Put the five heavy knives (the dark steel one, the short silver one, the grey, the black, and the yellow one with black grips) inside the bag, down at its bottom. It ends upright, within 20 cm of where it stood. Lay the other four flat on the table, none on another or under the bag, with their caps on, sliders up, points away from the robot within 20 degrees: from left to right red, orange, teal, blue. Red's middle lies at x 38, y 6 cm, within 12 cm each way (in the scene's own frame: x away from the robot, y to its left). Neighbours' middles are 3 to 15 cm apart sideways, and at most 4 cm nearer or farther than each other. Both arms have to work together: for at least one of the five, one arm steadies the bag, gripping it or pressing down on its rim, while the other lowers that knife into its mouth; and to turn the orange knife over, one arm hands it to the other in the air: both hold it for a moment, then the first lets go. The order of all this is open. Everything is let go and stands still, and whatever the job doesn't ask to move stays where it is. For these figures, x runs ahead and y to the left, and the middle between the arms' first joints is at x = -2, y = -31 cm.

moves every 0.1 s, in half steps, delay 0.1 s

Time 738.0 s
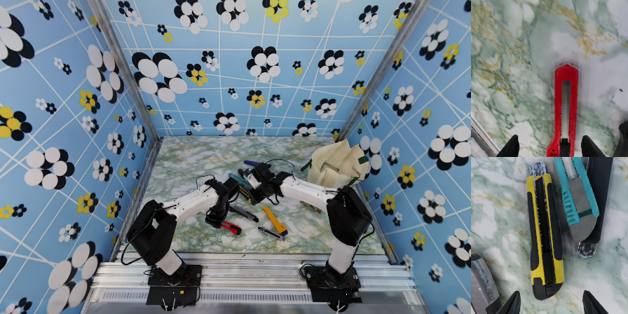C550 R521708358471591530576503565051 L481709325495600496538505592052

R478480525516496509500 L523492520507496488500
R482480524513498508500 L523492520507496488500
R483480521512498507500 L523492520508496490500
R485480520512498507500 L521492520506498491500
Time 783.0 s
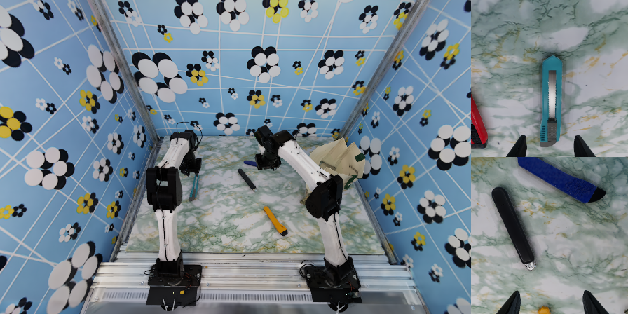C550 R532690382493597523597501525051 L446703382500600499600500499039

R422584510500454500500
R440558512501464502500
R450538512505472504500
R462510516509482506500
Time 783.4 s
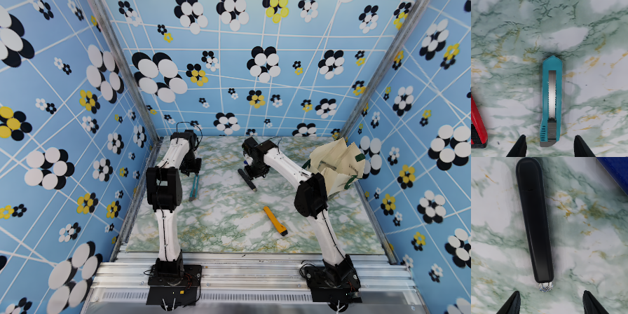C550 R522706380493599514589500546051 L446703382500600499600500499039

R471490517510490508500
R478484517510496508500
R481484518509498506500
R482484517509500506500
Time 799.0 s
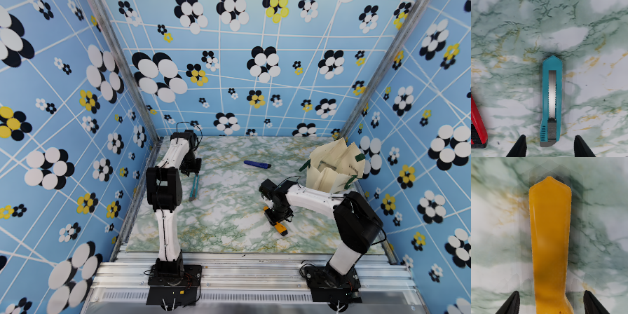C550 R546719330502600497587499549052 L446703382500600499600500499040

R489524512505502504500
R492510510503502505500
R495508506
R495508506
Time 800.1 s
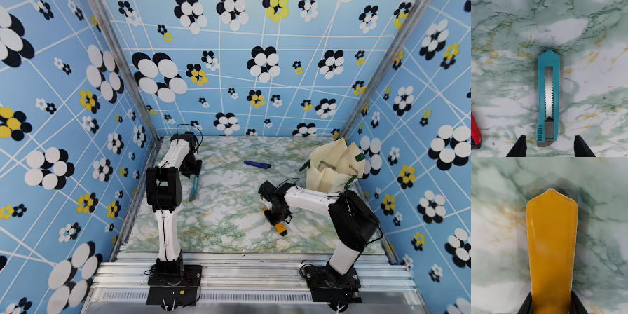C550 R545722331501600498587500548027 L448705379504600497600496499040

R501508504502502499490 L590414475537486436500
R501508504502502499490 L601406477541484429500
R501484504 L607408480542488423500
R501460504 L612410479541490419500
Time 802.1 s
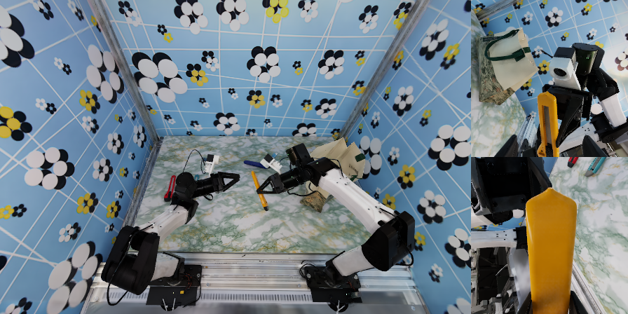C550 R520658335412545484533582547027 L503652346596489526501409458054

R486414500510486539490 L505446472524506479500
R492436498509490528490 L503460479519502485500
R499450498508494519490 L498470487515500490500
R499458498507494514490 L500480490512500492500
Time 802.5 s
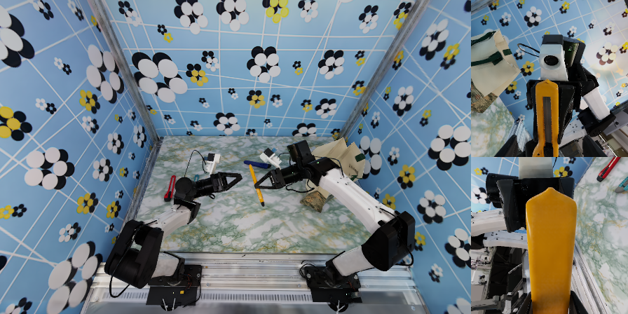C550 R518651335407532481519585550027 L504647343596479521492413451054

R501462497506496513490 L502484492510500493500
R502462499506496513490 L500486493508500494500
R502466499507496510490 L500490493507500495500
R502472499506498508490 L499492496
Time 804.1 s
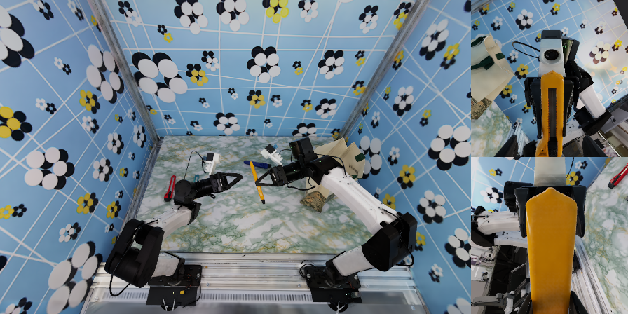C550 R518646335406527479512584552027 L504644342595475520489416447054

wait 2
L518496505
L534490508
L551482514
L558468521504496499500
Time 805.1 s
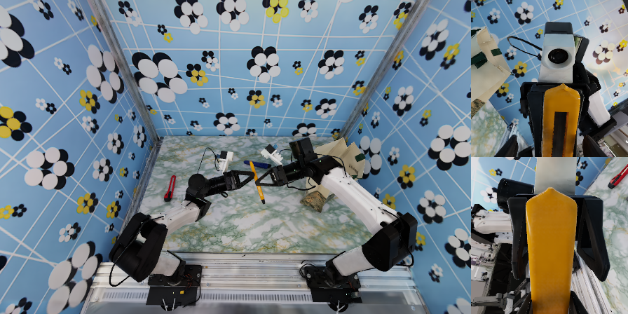C550 R518646335406527479512584552027 L517643343595477518489414450054

L509478513509494499500
L504478509508496497500
L501478504508498497500
L501478504508498497500
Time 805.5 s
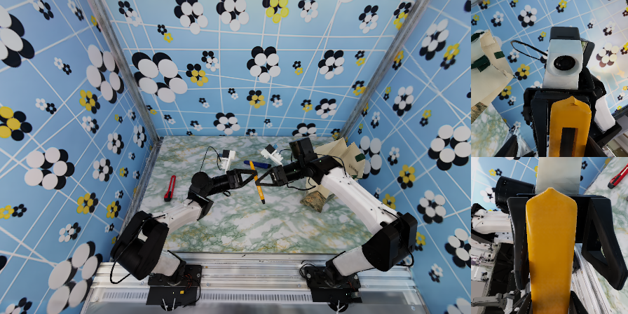C550 R518646335406527479512584552027 L518643345595477520490414450054

L501478502508498497500
L501478502508500497500
L501480502508500497460
L500486500506500498460
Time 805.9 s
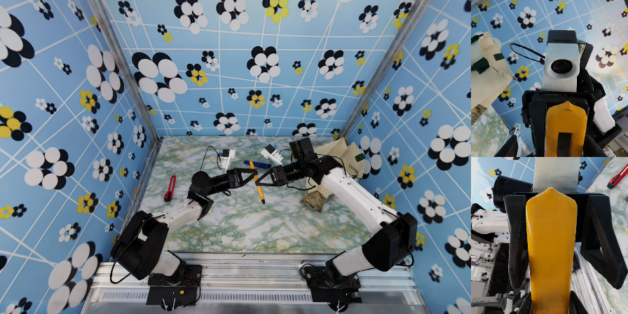C550 R518646335406527479513584552027 L519642345595477521490414449045

L499494498504500499479
R498498497 L500500500503500501490
R498498497 L500500500503500501490
R498498497 L500500500503500501490
R498498497
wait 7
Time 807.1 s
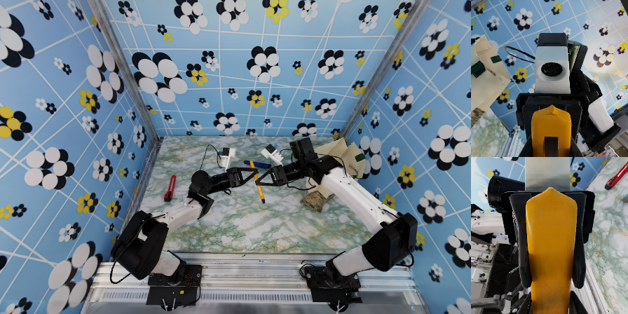C550 R518646336406528480514584553027 L519640345595476520489416447025

hold
R499498498499500503526
R499498498498500501526
R499502498498500501517
R502508499 L498496497
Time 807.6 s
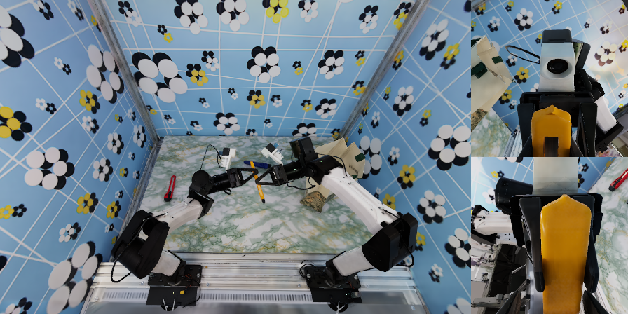C550 R518645335405525479511584552051 L519641345595476520490417446025

R503510501 L498496497
R503512501 L498494497
R518508505 L478502493
R534502508 L456508489
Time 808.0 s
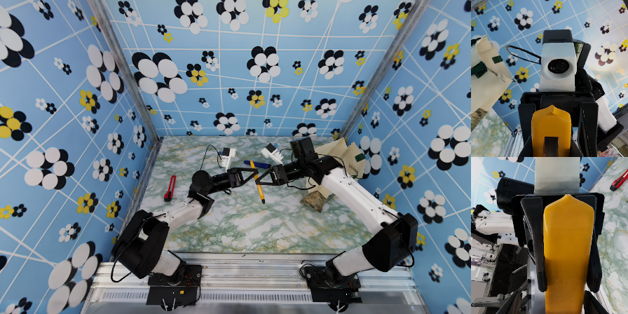C550 R518645335405525479511585552051 L519641345595476520490416446025

R556494515 L419524485495498503490
R571484519503500498500 L391536482494494509490
R575498543510498490500 L387550494487490521490
R575528560514496481500 L398566507481488532490
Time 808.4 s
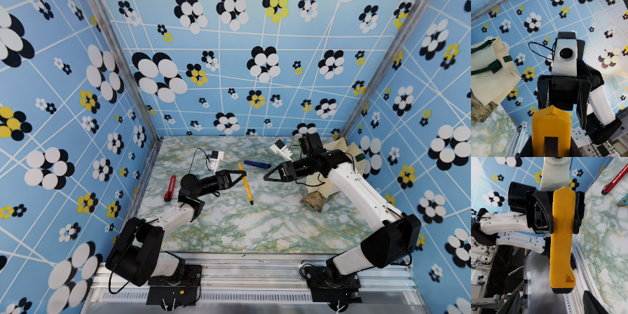C550 R526642339405527484514582555051 L506645346595480525495414448025

R556566585520492469500 L420584521472488541490
R540594598528490459500 L434602528463486545490
R520612605536486454500 L443608534458488545490
R511618611542486452500 L443602537460488544490
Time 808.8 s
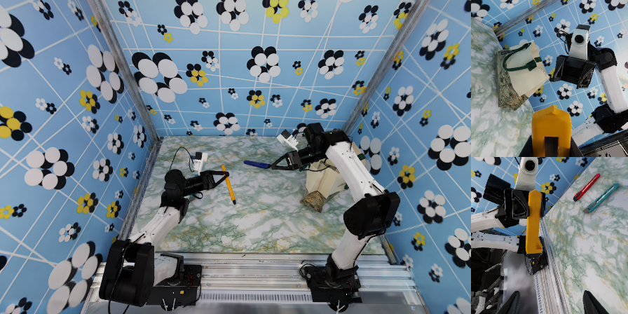C550 R534648356409539488522572566051 L491654351593499536515411457025

R506622615545488452500 L437604538459486550490
R502626620546488454500 L432614539456488552490
R497630623547488456500 L421626540451488560490
R495634627548488460500 L409634537447488565490
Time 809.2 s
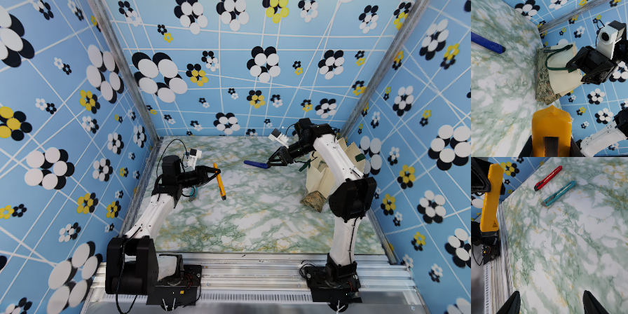C550 R534664374419559494530550581051 L481664360587525543539412474025

R499638626549488462500 L402632533446492570490
R501638625548488465500 L399628525447496575490
R503634621550488466500 L394622519448500577490
R503630619550488471500 L389618515448504579490
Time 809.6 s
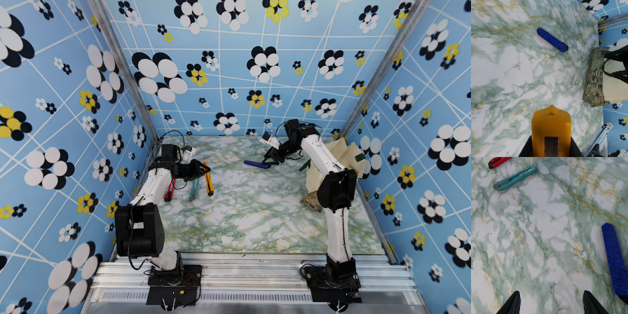C550 R533683392429571505531525592051 L467680373569560539567426494025

R503616604544490475500 L384614514449506578490
R504602594540490477500 L379612514449510578490
R503582575534492482500 L379608507451512577490
R503564561526494485500 L380602505452514576490
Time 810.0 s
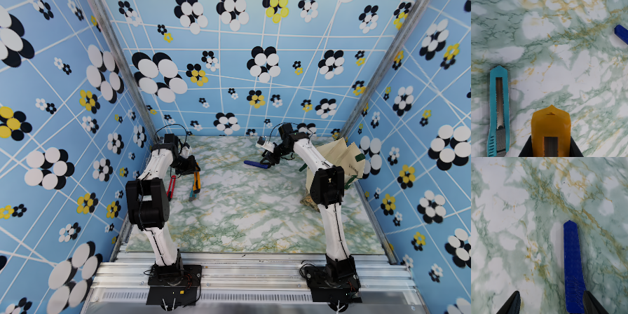C550 R533699405436575516528504596051 L451694383542587525590456504025

R503544539517496489500 L391588497456514566490
R502536525510498490500 L402576492458514560490
R502532513504498492500 L423560482464512546490
R501530509500498493500 L438546477468510539490
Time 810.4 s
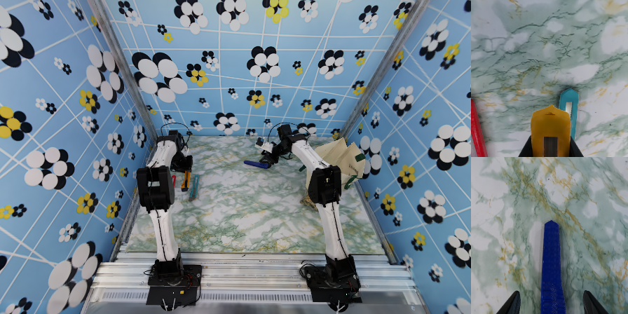C550 R534702411438575522526493596051 L437707390513598511599486502025

R502532503498500494500 L460530467474506525490
R502532503497500492500 L475518466479504515490
R503534498495500493500 L486512466481502508490
R501528497495500496500 L491512470483502504490
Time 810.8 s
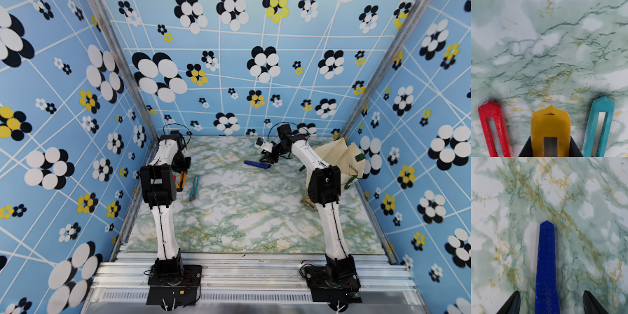C550 R534703412439576523526491596051 L432710391502600506600498500025

R501516497 L494512470483502504490
L494514470485502503490
R501496497 L496512473487500502490
R499494498 L496510481488500501490
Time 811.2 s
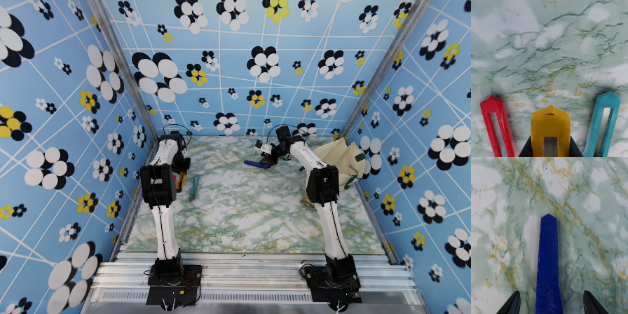C550 R534707412440577522526493596051 L431710389501600503600499499025

R499496498 L498508487493500500490
R499496498 L500506493
R499496498 L499498498
R499496498
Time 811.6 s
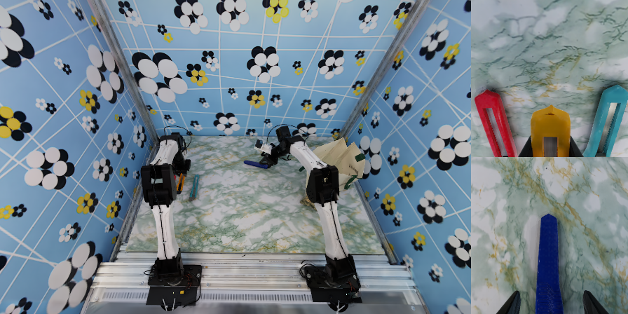C550 R534707412440577522526493596051 L431712387500600498600500499025

R500496500
R499496498
R499496498
R500496500
R500496500
R500496500
R500496500
R500496500 L501496502
R500496500 L501496502
R500496500 L501496502
R500496500 L501494502
L501492504
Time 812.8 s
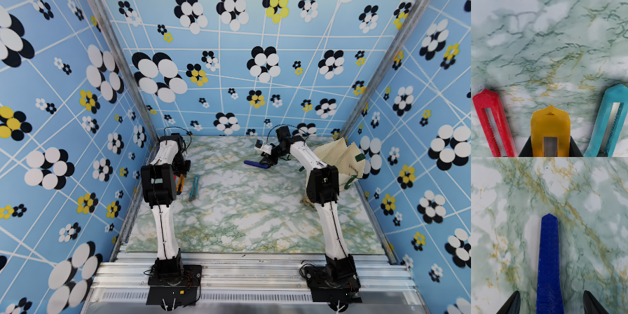C550 R534707412440577522526493596051 L431713386501600498600499499025

L501492504
R500496500 L501492504
R491514501499500498500 L501492504
R485534503496500498500 L501492504
R477556506493502497500 L501492504
R471578510492502496500 L499492503
R473590511491504494500 L499494503
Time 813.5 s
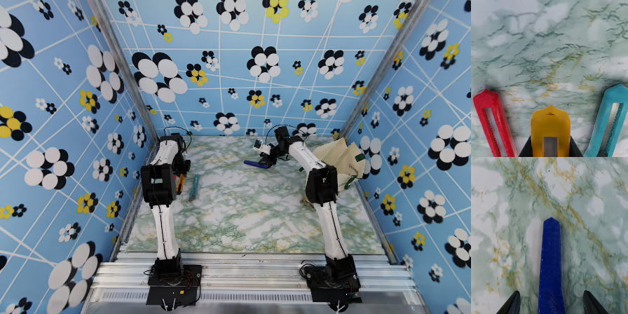C550 R532708412440577521525493597051 L431712386500600498600499499025

R481588511492504496500 L499496503
R489566512497504495500 L500514500
R495544518 L498532497
R498528518503504498500 L498550494
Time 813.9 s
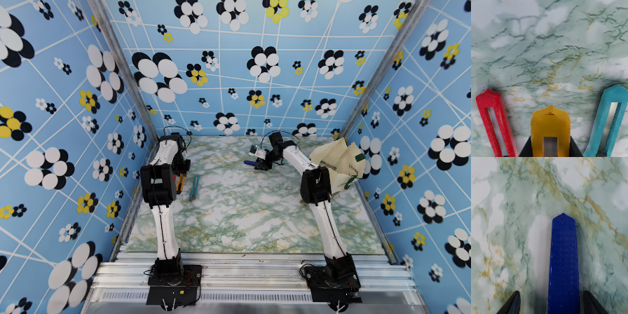C550 R528719411441579516524498597051 L431712387500600499600500499025

R498522516 L498562489
R501524512 L497554495
R501524512 L497544499
R501526509 L498532501
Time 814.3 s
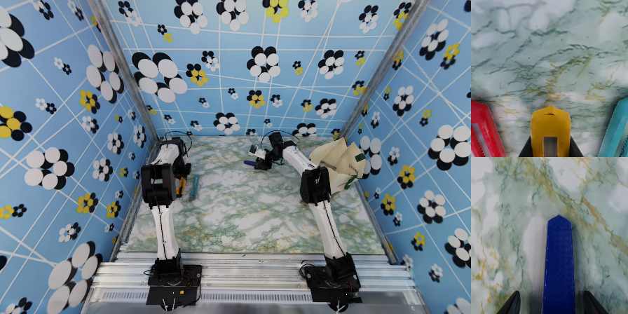C550 R528719412441579518525497597051 L431718386500600499600500499025

R501526509 L498526497
R502524506 L500524493
R501518504 L500524490494500499490
R499508503501502497464 L499524488493500500519
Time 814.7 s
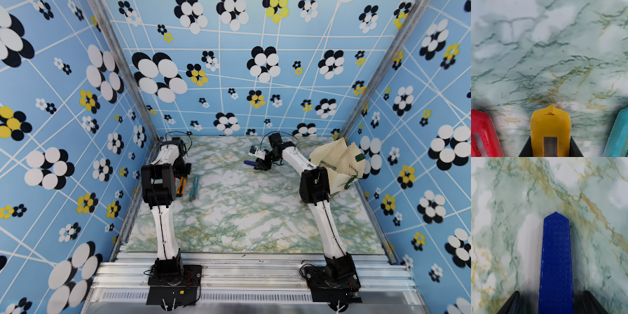C550 R528721413441579518525497597051 L431719387500600502600500499025

R501508502499502498465 L499524488493500500519
R502508499499500498482 L499522488493500500513
R503508498499500498489 L500520490494500499500
R503508498499500498489 L500518493
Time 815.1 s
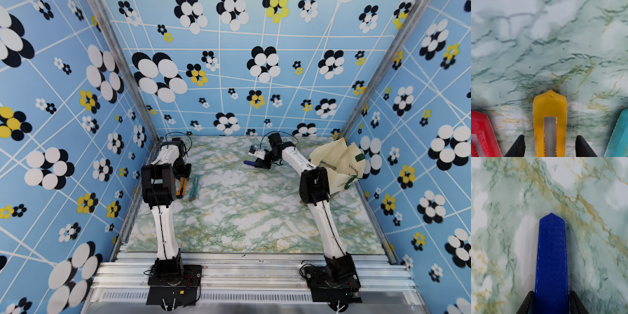C550 R528721413442579519526496596028 L431720386500600501600500499042

R503508498497500499489 L499514496
R503508498 L499488498
R503508498 L501464497
R510486493 L511418498501496494500
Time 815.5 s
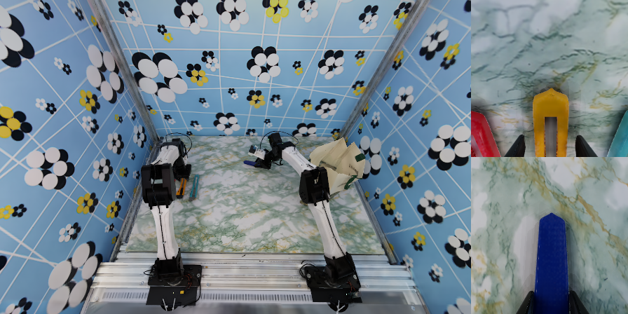C550 R528721413442579519526496596028 L431720386500600500600500499042

R516466492 L520376501507494488500
R518426483497502499490 L550352495517486469500
R516386474497506499490 L580338486529480451500
R501342458494516509490 L606340481538476435500
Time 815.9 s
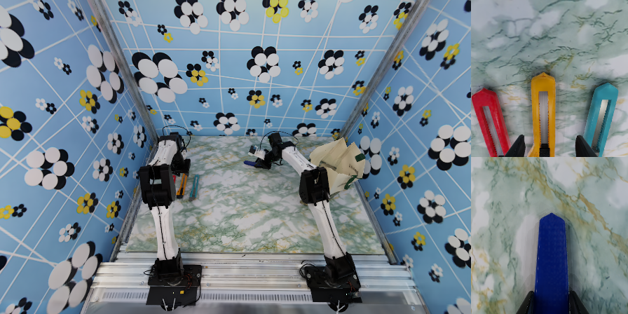C550 R528721412442580518526497596028 L433708387507600503600493501042

R484300448495524521490 L621354486543476425500
R466276439491534540490 L630376496545480421500
R449272433487536555490 L635386507547484417500
R439292432478534568490 L639384516552490416506
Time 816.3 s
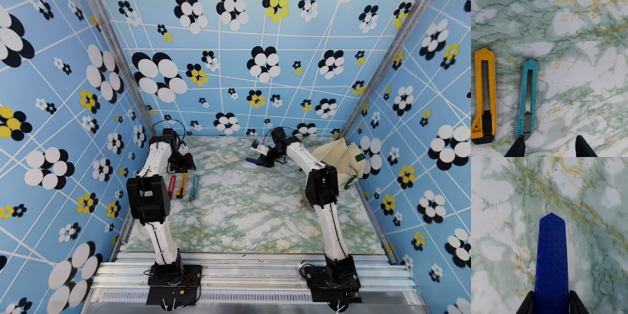C550 R528703404441579519539508592028 L448690381536591522592462509042

R437312436474532576490 L644372520557496417506
R444328439470528581490 L646360522562502417505
R448330438470522584490 L643352521565506417500
R451320442472514587490 L632350519565510422500
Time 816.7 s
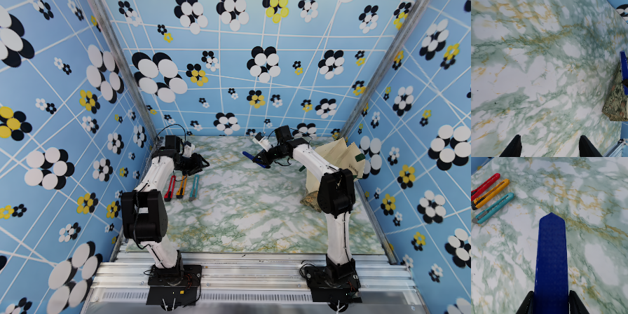C550 R522686394425563520550536579028 L467681380563566541571430504048

R456308443477508591490 L622346516566512426500
R465306442480502591490 L612342511566516431500
R474308438483496589490 L603338505566516433500
R485316442489492583490 L595336498565518436500
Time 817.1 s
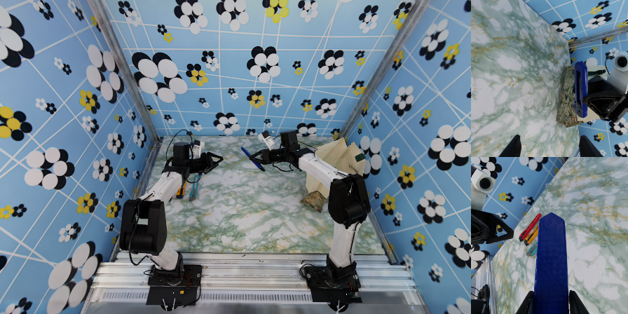C550 R517673387409536519540568561028 L484671381580533550545412487048

R496324445496488575490 L591338489565518439500
R506338448502486564490 L578356483559518445500
R511350449508486555490 L566380479551516451500
R515364451513488544490 L546400478544512458500
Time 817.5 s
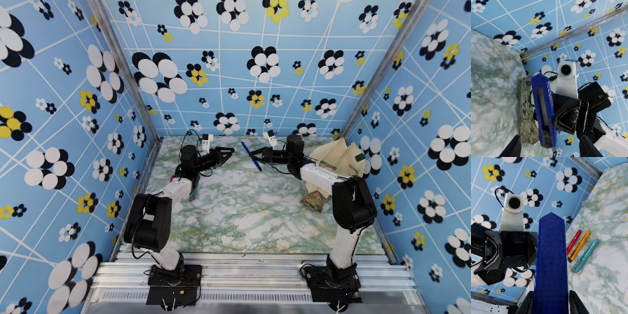C550 R515662383402509517516586549028 L497656382588500548519409463048

R515378454516490535490 L535410476540510466500
R515396461520492525490 L520428479529506475500
R514410467521494517490 L510444483522502483500
R514424471520496511490 L505456487517502489500
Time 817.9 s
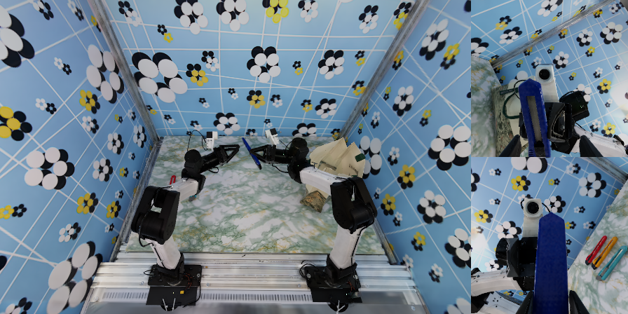C550 R515654380401495514503588547028 L502649381589482543506412452048

R514434474520498508490 L507466488513500491500
R513436477519498506490 L508472490510502493500
R513438477519500506490 L508476490509502496500
R513442479519500506490 L507482493508502497500
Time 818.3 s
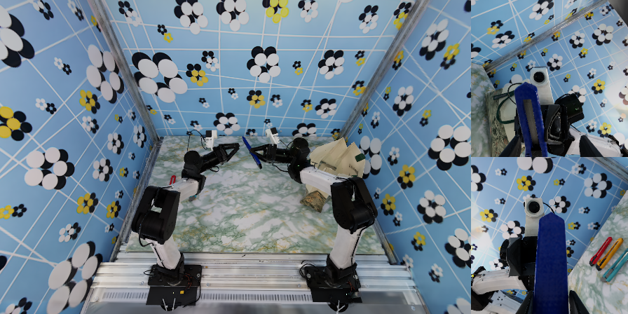C550 R515652379401493513500587549028 L503646380588478542503414449048

R510456483515500504490 L502486496506500498500
R507478493507500503490 L502488499
L500492500
R498512504 L500494500
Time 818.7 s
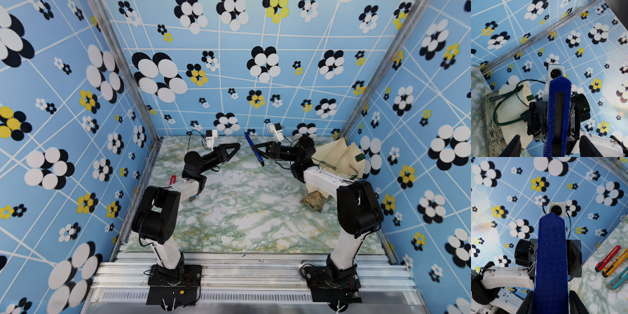C550 R516644376401489511497583556028 L503644379588476541502415447048

R498512504 L500494500
R498512504 L500494500
R498510504 L500494500
R498510504 L500496500
R498510504 L500496500
R498508504
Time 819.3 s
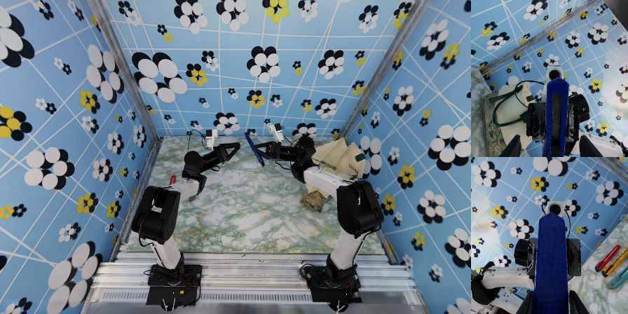C550 R517644376401489511497583556028 L503644379588476541502416446048

R498508504
R498508504
R498508504
R498506504
R499506503
R499504503
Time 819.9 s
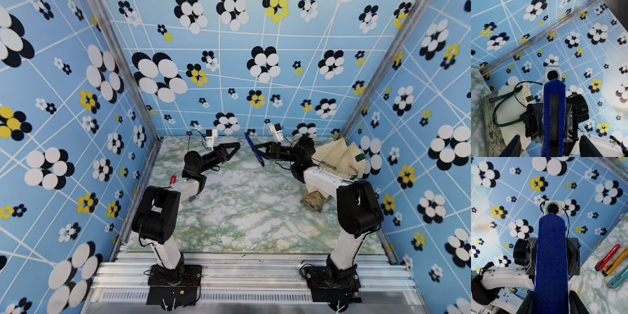C550 R516644376401490511498584555028 L503644379588476541502416446048

hold
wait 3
L516492506
L531488513
L548484521
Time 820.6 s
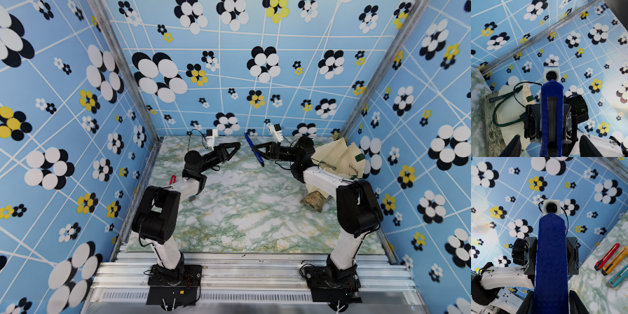C550 R516645376401490511498584554028 L504643379588476541502416446048

L555492531
L549508537493498500500
L543520538489496502500
L533524531489496502500
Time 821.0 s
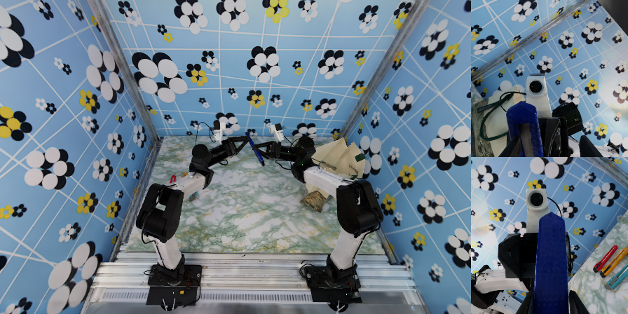C550 R517645378402490514499584554028 L512636382588473539500418443048

R492500488 L527524522492498503500
R489502483502492499490 L522524514492500503500
R486502480502490499490 L520526511494500502500
R486502480502488499490 L518526509494502502500
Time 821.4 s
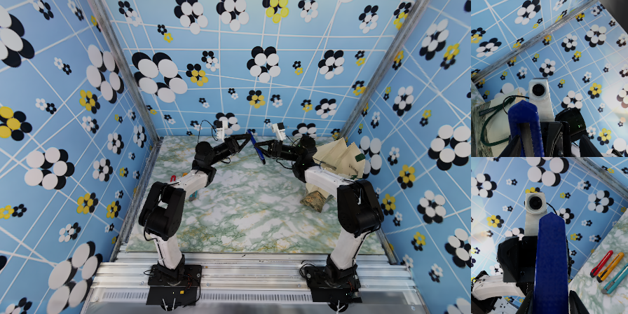C550 R519644380402489518501584554028 L514636384588474541501417444048

R486502480502488499490 L518526509494502502500
R488502479503488498490 L518526509494502502500
R487500477503488498490 L517524508494502502500
R487500477503488498490 L517522508494502502462
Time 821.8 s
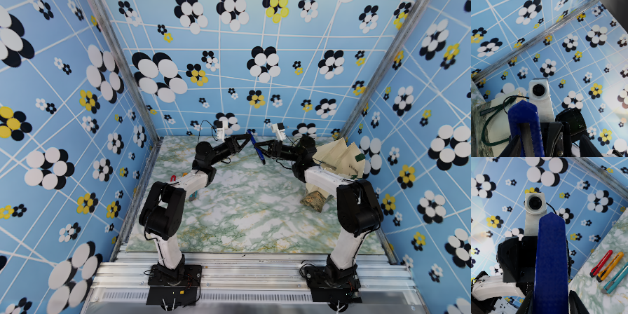C550 R519645380402489518501584554028 L514637384587474541502417444048

R487500477503488498490 L519522506494502502462
R487502477501490497490 L518516502498504501480
R486502480501490497490 L518506495
R488504482501490497490 L517504493
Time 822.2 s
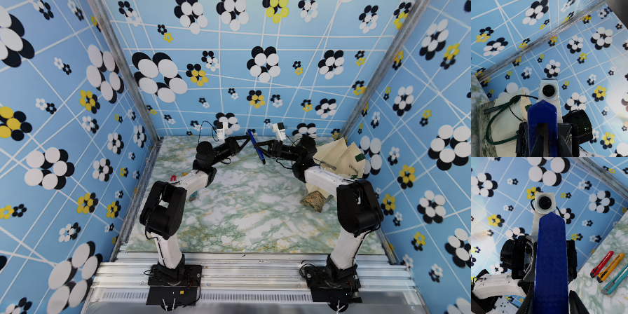C550 R519644380402489517500584555028 L514639386587476543503415447012

R488504482501490497490 L517504493
R486502480501490497490 L517504493
R488502482501490497490 L517504493
R488502482501490497490 L517504493
R488502482501490497490 L515504494
R488502482501490497490 L517504493
R488502482501490497490 L515504494
R488502482501490497490 L517504493
R488502482501490497490 L517504493
R488502482501490497490 L500510486502504499506
R488502482501490497490 L483516478502504499506
R486502480501490497490 L461524468500504500526
R488500482502492499490 L440530461498504501523
R495496489504496499490 L440524461498506501523
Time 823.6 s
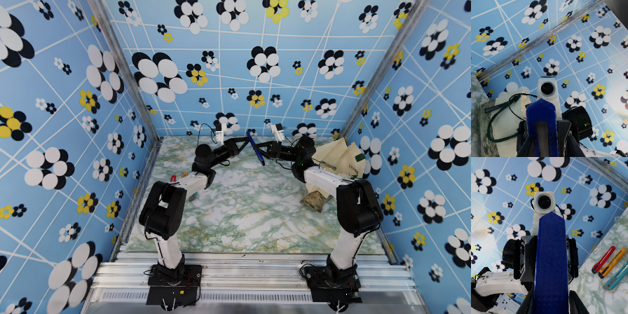C550 R517646377401490513499585553028 L512641384587476543503416446033

R510492510504506502490 L443512466502504499512
R522490526504514502490 L460502474503504498507
R524490528502514503490 L477498477
R519490524502512503490 L486494483
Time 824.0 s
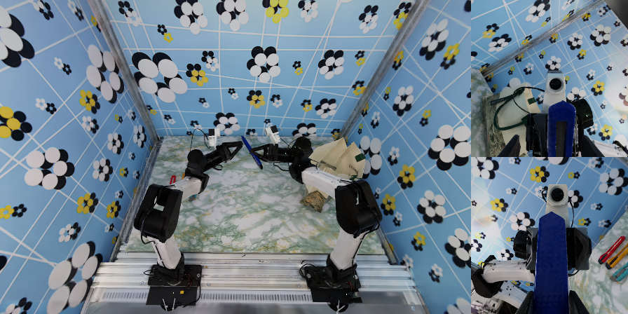C550 R515646374401491507496584554028 L505644381588476542503415447050

R508490516502510503490 L485496486
R503492508502506503490 L485498488
R499494503 L485500488
R500496500 L487500492
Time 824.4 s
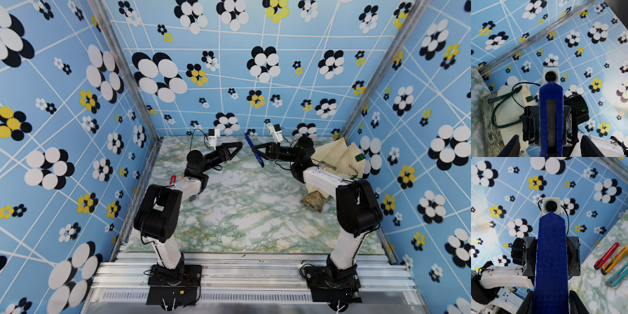C550 R516645376401490511498584555028 L505644380588476540502416446050

L492500496
L496500498
hold
hold
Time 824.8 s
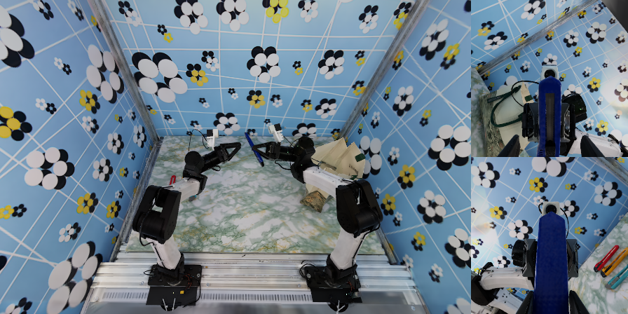C550 R516645377401489512498583556028 L504643379588475540501416446050

hold
hold
L516496509
L532492515
L550484524
